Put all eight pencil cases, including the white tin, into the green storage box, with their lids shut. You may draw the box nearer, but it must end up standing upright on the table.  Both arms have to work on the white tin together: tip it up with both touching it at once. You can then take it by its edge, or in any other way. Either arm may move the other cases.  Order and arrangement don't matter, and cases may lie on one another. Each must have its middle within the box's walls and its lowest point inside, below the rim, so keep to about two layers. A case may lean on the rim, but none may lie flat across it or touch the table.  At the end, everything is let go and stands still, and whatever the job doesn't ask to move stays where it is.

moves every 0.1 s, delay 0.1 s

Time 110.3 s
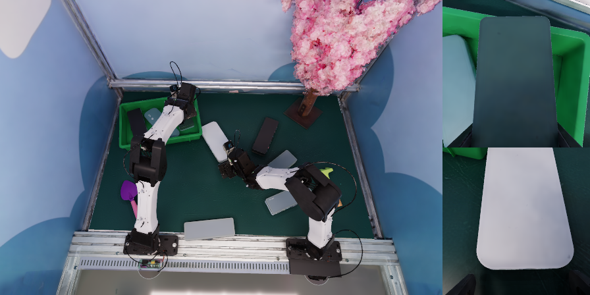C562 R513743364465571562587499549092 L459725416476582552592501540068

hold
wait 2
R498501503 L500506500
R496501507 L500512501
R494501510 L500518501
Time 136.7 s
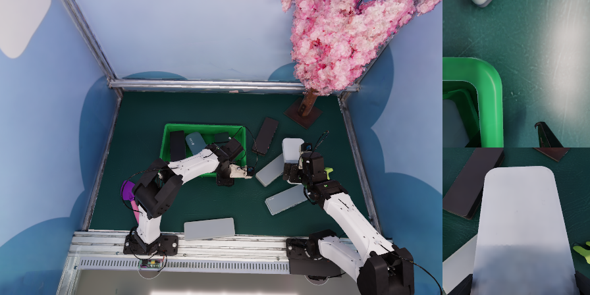C562 R579719346502576565600501497089 L513740339524597499498499400045

L497449504503497497500
L495443504504496496500
L484448505505490495500
L472457506506484495500
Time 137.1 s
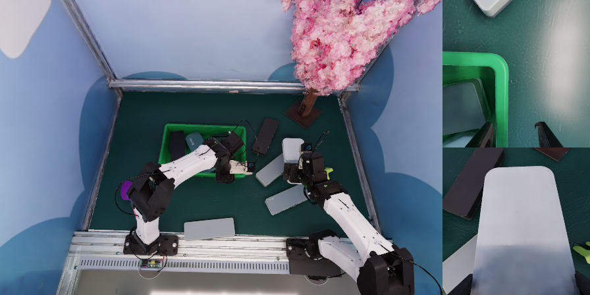C562 R579719346502576565600501497089 L513728339525597499500499400045

L473472504505485496500
R490500501 L468483505505482497512
R479499503 L467491506506479497512
R466498505 L464494508507478496518
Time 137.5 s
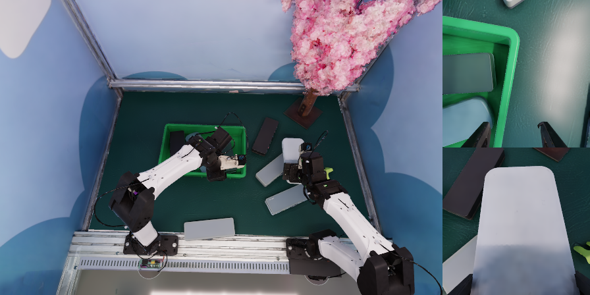C562 R578719347501576565600501497089 L503720338527596504516500401053

R461497506 L467491514510478495512
R463496507501503501490 L474488517512481495507
R465497507502504501490 L476490518512481496513
R466497507502505500490 L476491517511482496512
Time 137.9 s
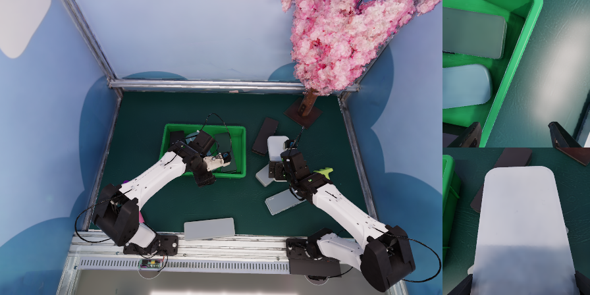C562 R564718349498576565600501502089 L492719337528595511537500407071

R464497507502505500490 L474491517511481497506
R463496507502505500490 L473490517511481497512
R464497507502505500490 L472490517512481497512
R466498506501505499490 L472490517512482497507
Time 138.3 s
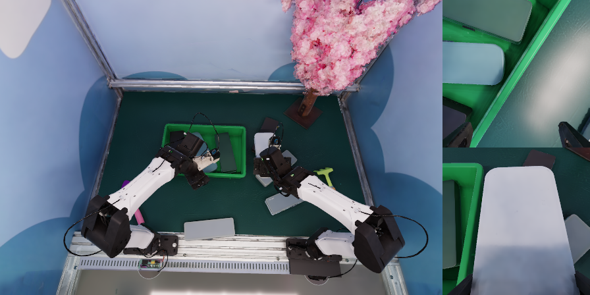C562 R549716352497575566600502502089 L484718338527594519553502415088

R467500505500505498490 L471491517511481497500
R467501504500505497490 L472490517511481497500
R468502503500505497490 L472491516511481498500
R468503502499504496490 L471490516511482498500
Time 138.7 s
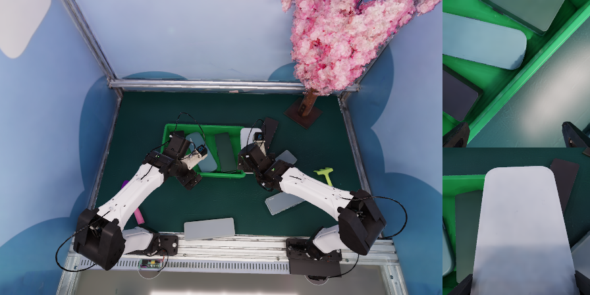C562 R534714356496573568600505501089 L475718340526593527568502426091

R469503502499504495490 L470490516512482498500
R470503502499504495490 L469490516512482498500
R470504501499504494490 L469491515511481499500
R471505501499503494490 L469490516511481499500
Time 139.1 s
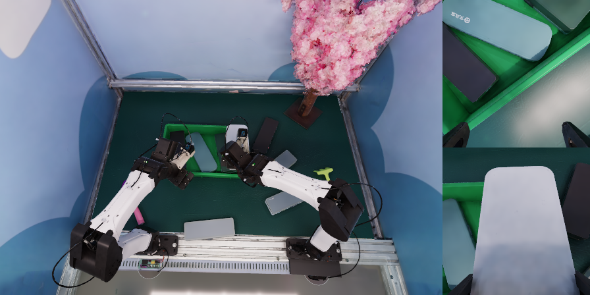C562 R519713359495573569600506500089 L466717340523591534580503440091

R471505501499503494490 L469490516511481499500
R472506501499503493490 L468490515511482499500
R471506501499503493490 L468490515511482499500
R472506501499503492490 L468490515511482500500
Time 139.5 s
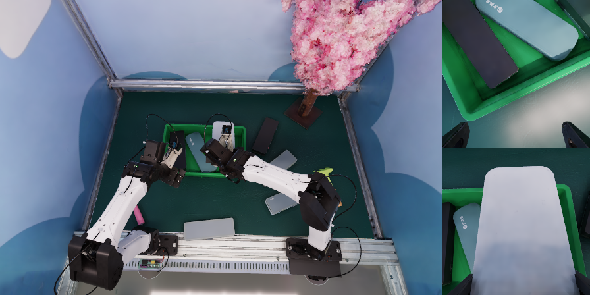C562 R505711362495572569600508500089 L457716342519589541590502456091

R472507500499503492490 L468490515511482500500
R473507500499503492490 L467490514511482500500
R474508500499503491490 L467489514511481500500
R479517499499503490490 L467491514511482501500
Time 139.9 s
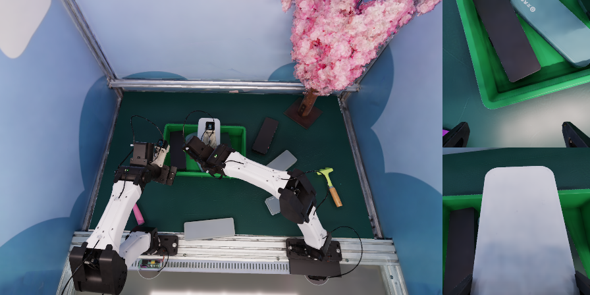C562 R490710365494571570600509500089 L448715343513588546596500472091

R487525498499503490490 L469493514511483501500
R494530497498502489490 L471496514510485502500
R498528497498502490490 L475495514510487502500
R501520498499502491490 L481492514510491503500
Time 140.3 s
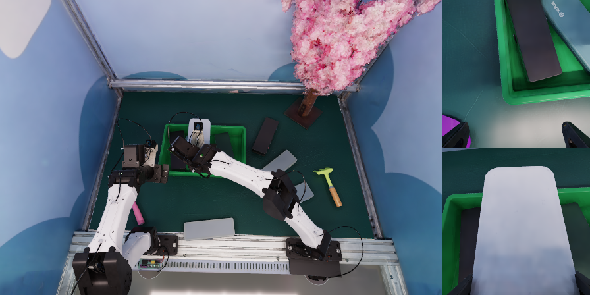C562 R481714366495571570600508499089 L441716343508587549599498488091

R506517497500502492490 L484495514509493504500
R509516496500502492490 L487498513509495504500
R510518496500502492490 L487500512508495504500
R509520496500501492490 L487501512508495504500
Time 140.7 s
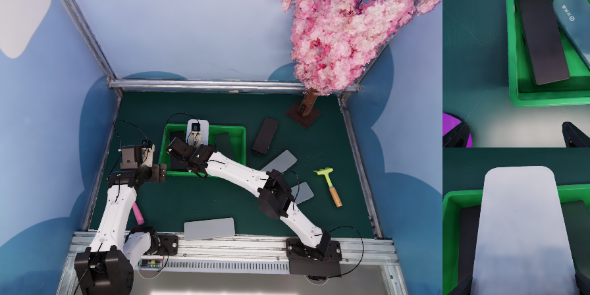C562 R479716367496572570600507499089 L439718344506586551600497493091

R509523496500501492490 L487499513509496504500
R509525496500501492490 L487499514509496505500
R509524496500501492490 L488499513509496505500
R508520496500501493490 L489496514509497505500
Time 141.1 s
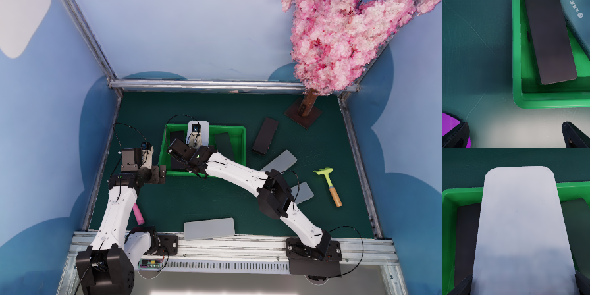C562 R479718367496572570600506498089 L438721344505586551600497495091

R508518496500501493490 L490494513508497504500
R508517496500501493490 L490491513508497504500
R509517495500501493490 L490491512507497504500
R509517495500501492490 L491492512507497505500
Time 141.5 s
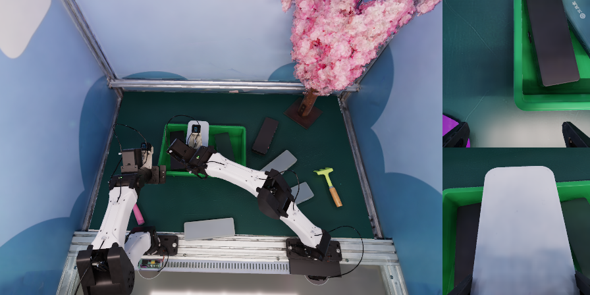C562 R479719367496571570600507498089 L437722344505585552600497496091

R508514496499501493490 L491492512507498505500
R505507498500501496490 L492492511507498504500
R505504499500501497490 L494494508505499503500
R504500500 L496496505503499502500
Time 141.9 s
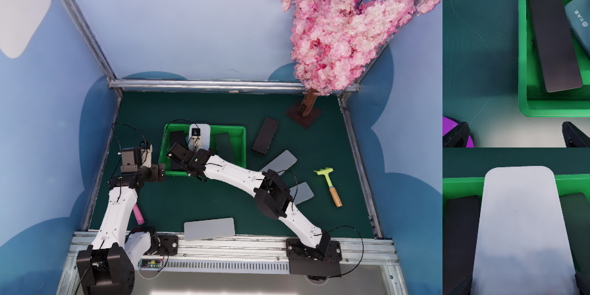C562 R480722366500572570600502498089 L436720346502583555600499497091

R504500499 L498498502
R503501499
hold
hold
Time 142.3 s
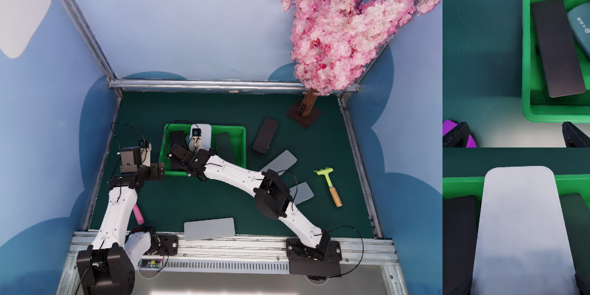C562 R481723366502572570600500497089 L435720347501582557600500498091

R499498500
R499498500
R499498500
R499498500
R499498500
R499498500
R499498500
R505500500501500501490
R510503500503501501490
R509507500503501501490
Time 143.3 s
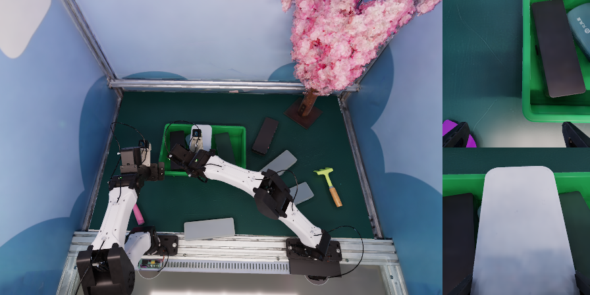C562 R483726365503572569600498497089 L435720347501582557600500498091

R503499503504501504490
R495491507506501507490
R494492507506501507490
R495494507505501507490
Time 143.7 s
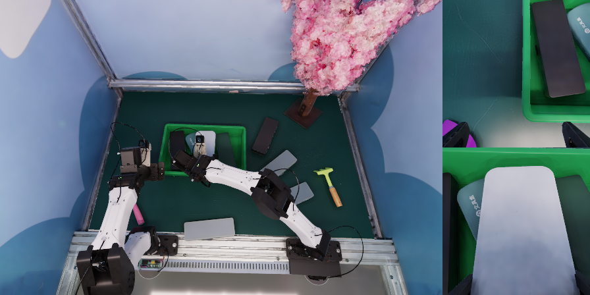C562 R485733364506573568600495497089 L435720347501582557600500498091

R495498506504501506490
R496501505504501505490
R496503505503501505490
R497508504503500504490
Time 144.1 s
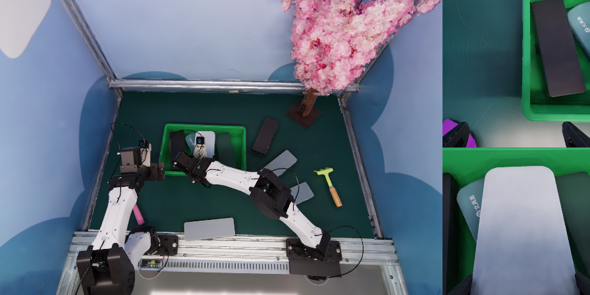C562 R485735364504571570600498496089 L435720347501582557600500498091

R497512503501500503490
R498511502500500502514
R499509501
R499509501
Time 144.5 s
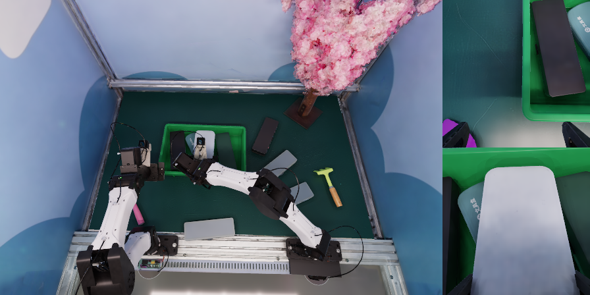C562 R484736365503569572600500495090 L435720347501582557600500498091

R499509500
R500509500
R500509500
R500496500
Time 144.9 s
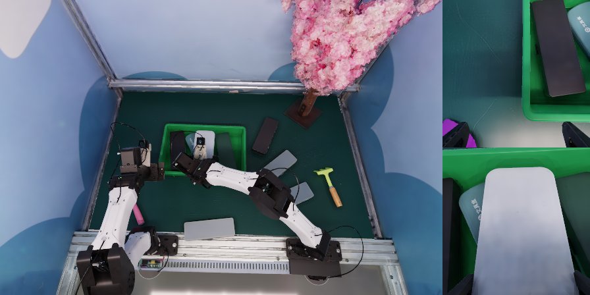C562 R484736365503569572600501495091 L435720347501582557600500498091

R500483499
R501469499
R500454499
R501443499
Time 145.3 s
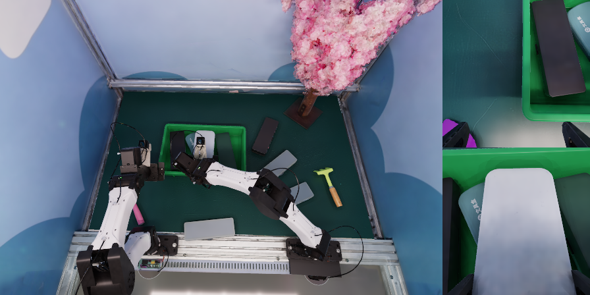C562 R484735365503570572600500496091 L435720347501582557600500498091

R502451498
R514451496 L508500501500502500500
R525452494 L515500501500503500500
R532451493498499501500 L521500501500504500500
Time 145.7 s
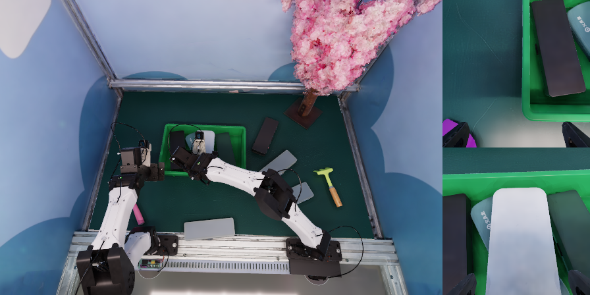C562 R485725365503570572600500496091 L436720347501582557600501497091

R539459493 L529500502499505500500
R544471494497499501500 L535501503499505500500
R548484492497498500500 L539501503498506500500
R531487495498498501500 L526500504
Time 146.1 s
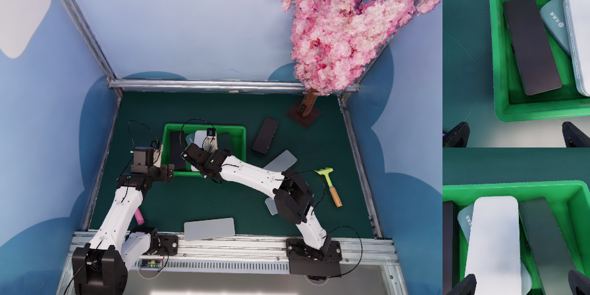C562 R498716362505571570600499494091 L447720347506583556599501487091

R528486496499497503500 L526497506499502500500
R528484496499497504500 L530493509500502500500
R538486493499497503500 L541492510501505500500
R528482498500498504500 L530493509
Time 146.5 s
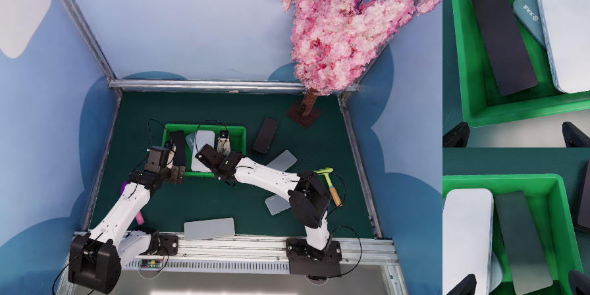C562 R510717359506574568600497495091 L457722346509585552598502479091

R527482498500497505500 L529494509501502499500
R528485496500497504500 L532493511501502499500
R539489493499497503500 L542492512501505499500
R528487496500497503500 L534492511502503499500
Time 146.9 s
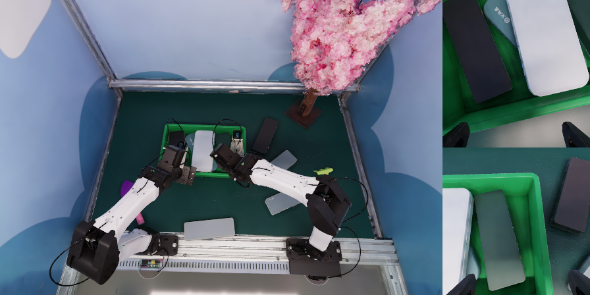C562 R521716357505575566600498495091 L468722346512586549596502472091

R527486497500497504500 L533492511502503499500
R528488496500496503500 L535492512502503499500
R538491493498496502500 L544492512502505499500
R529490495499497502500 L534493511502504499500
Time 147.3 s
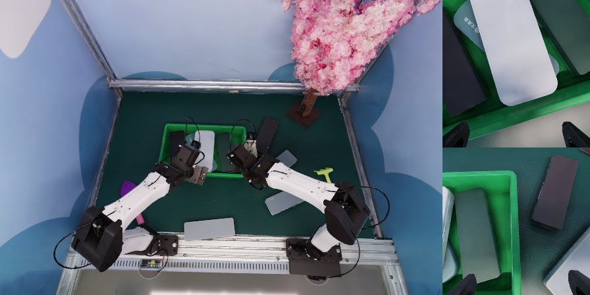C562 R533715355505576565600498495091 L479722346515587547594503465091

R527488496500496503500 L534493510502504498500
R528491494499496503500 L537493511501504498500
R537493491498496502500 L546493511501506499500
R528491495499497502500 L537495509501504499500
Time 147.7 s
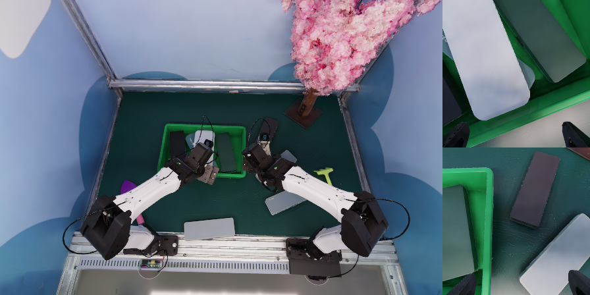C562 R544714353505577564600499494091 L490722347518587545591503458091

R527491494500495502500 L535496508500504499500
R529494492499495501500 L536496508500504500500
R538496490498495501500 L545496508500506500500
R528493494499496501500 L535498505500505500500
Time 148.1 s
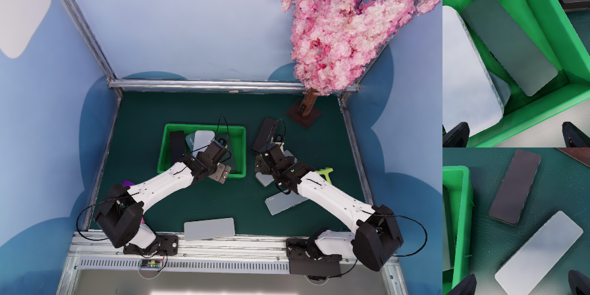C562 R556713351505578563600499494091 L502721348522587544587502451091

R526494493499494501500 L533499504499505500500
R529496491497494500500 L535500505498505501500
R537498488497494500500 L545499506498507501500
R528496490498495501500 L537501503498506501500
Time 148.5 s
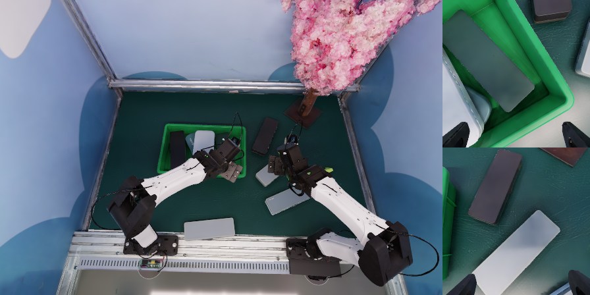C562 R568713350505578562600499493091 L513721350525588542584502445091

R525497489498493500500 L534502500498507501500
R528499489497492500500 L535502500497507501500
R536499488496493500500 L544501502497509501500
R526498489497493500500 L537503500497508501500
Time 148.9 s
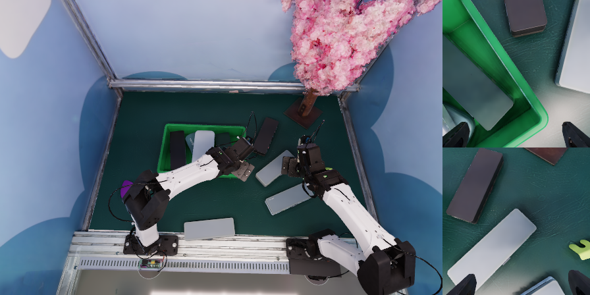C562 R580712348506579561600499492091 L524721351526588540580503440091

R521500489497491500500 L536505499497509502500
R523505488497491501500 L537505498497509502500
R532507487497493501500 L546504500497511502500
R520503490498493501500 L535505497497509502500
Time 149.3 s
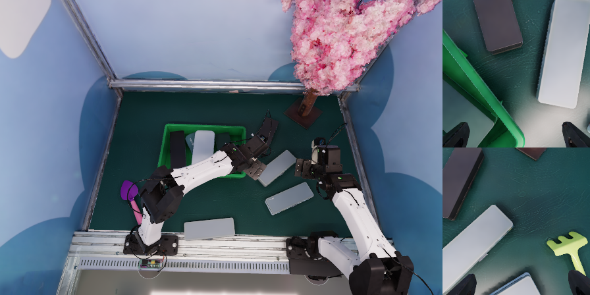C562 R592713345507581559600498491091 L536720352529588537575503434091

R505507494499490501500 L534507496496509502500
R495512497500490501500 L534508496496509503500
R497518497501492502500 L544507499496510502500
R498510500502495502500 L533509496496509502500
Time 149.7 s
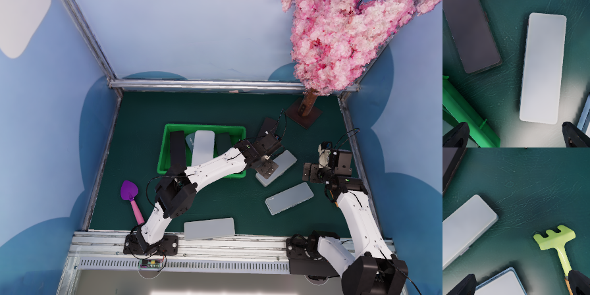C562 R597717342505583555600497494091 L548720353532589534570502429091

R498500504504495502500 L523521493496508503500
R496493507505495502500 L515528493496506504500
R496493506504496502500 L517530496497505503500
R495495504503497502500 L518528497497505502500
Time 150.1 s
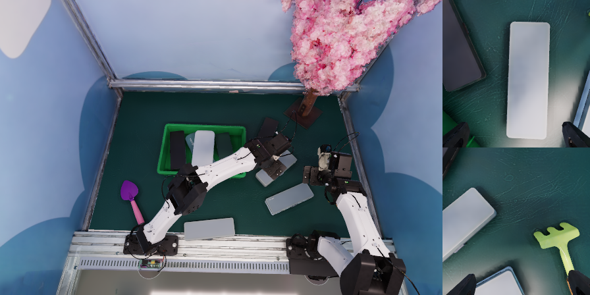C562 R598720342504583555600498495091 L555724352532590530566502425091

R495495504503497502500 L517523496498505501500
R496495503503497501500 L514517498498504499500
R497496502502498501500 L511514499499503498500
R498497501 L511513499
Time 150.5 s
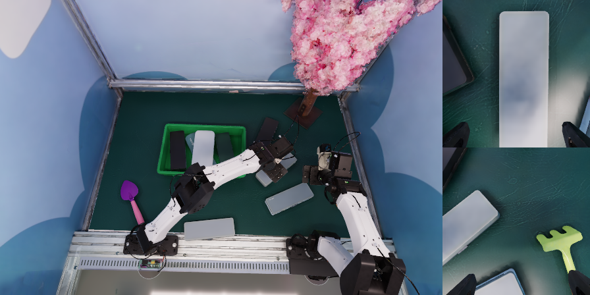C562 R597719343502582557600499498091 L557730351530591528564502423091

R500497501 L509516499
R500497501 L507520498
R501498500 L506522498
R501498500 L506520498
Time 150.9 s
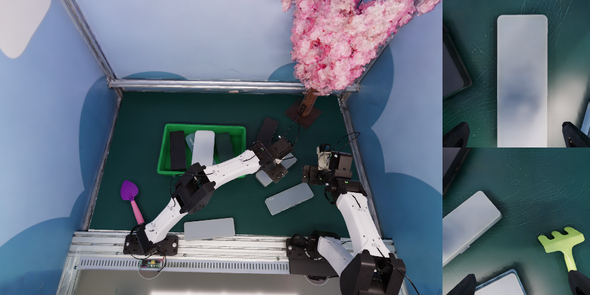C562 R596719343501582557600500499091 L558731352532590528563502423091

L506518498
L506516497
L505515497
L505515497
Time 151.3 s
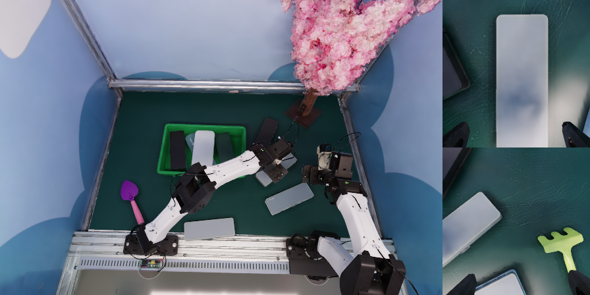C562 R596719343501582558600500499091 L558732352533590529563502423091

L505515497
L504514497
L503508497
L503501498
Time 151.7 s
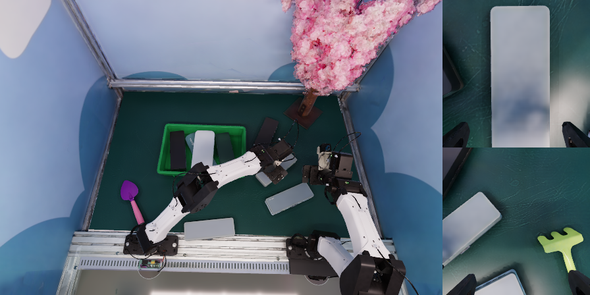C562 R597719343501582558600500498091 L559736351532591527563501422091

L502497499
L501497501
L500497501
L499497501
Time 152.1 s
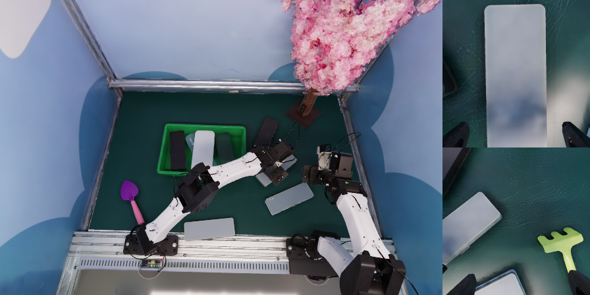C562 R597719343501582558600500498091 L559736351533591526562501421091

L499498501
L499498501
L499498501
L499498501
L499498501
L500504501
L500510501
L500516501
L500521500
L501522501
L503524501
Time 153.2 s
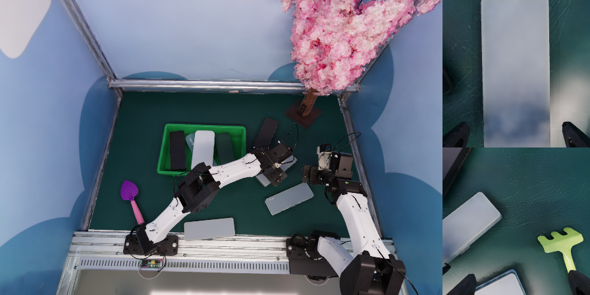C562 R597719343501582558600500498091 L559740351533591526562501421091

L503526502
L502529501
L501523500500499501460
L501516500500499501460
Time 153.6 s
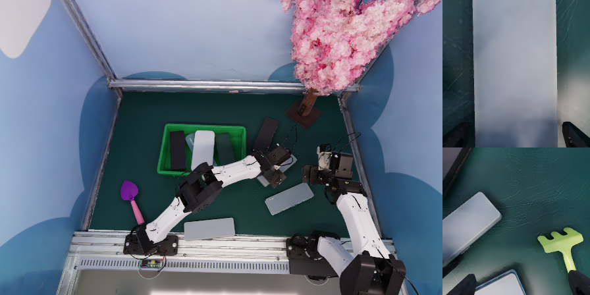C562 R597719343501582558600500498091 L559745351533590527562501422083

L501510500500499500460
L501510499499499501460
L501510499499499501460
L501510499499499501460
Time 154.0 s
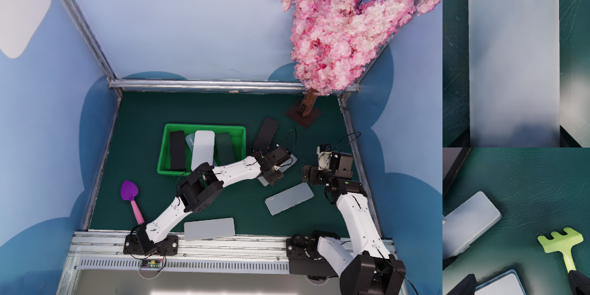C562 R597719343501582558600500498091 L560746351533590527562501422068

L500496499
L500483499
L499468499
L499454498
L499445499
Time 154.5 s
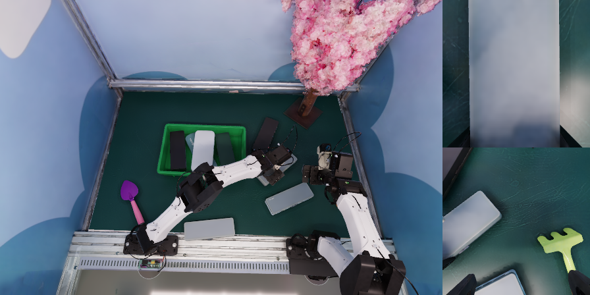C562 R597719343501582558600500498091 L560743351532591526562501422068

L498454498
L495451497
L493448495
L493437496
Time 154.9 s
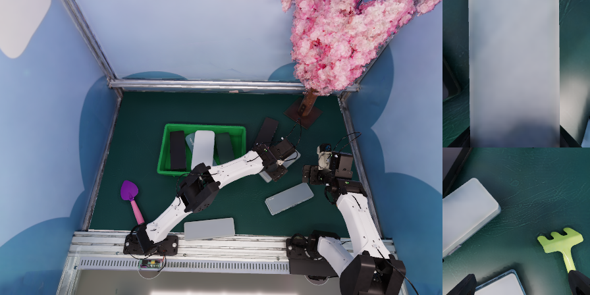C562 R597719343501582558600500498091 L560734352531591526562501422068

L495446497
L481455497500496500490
L467464497499493502490
L459460499499491501490
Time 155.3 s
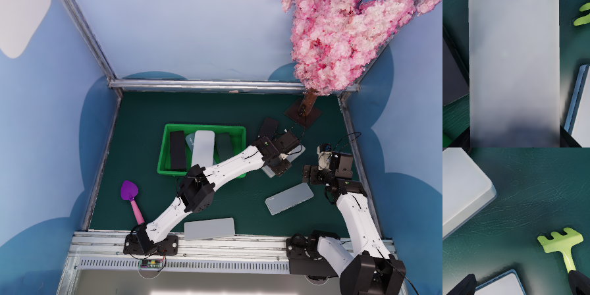C562 R597719343501582558600500498091 L560723351532591527562501422068

R496500507500501500500 L454455504501488498490
R491500513501502500500 L450456511503485496490
R488500518501504500500 L446464513504484496490
R490498516503503500500 L462470513505487496490
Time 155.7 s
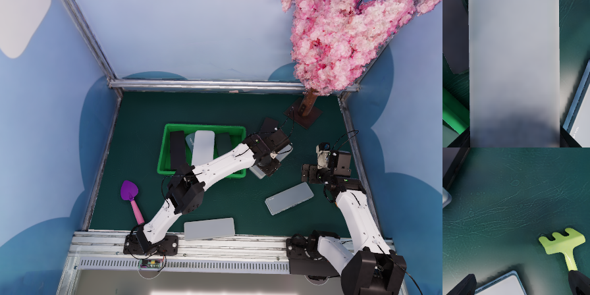C562 R595720344501583556600500498091 L547719350526593525569500428068

R487496525504506500500 L465474513505488495490
R483495533505508500500 L465475513506487495490
R476496541506509500500 L455477512505485495490
R484496532506509500500 L464472514506487495490
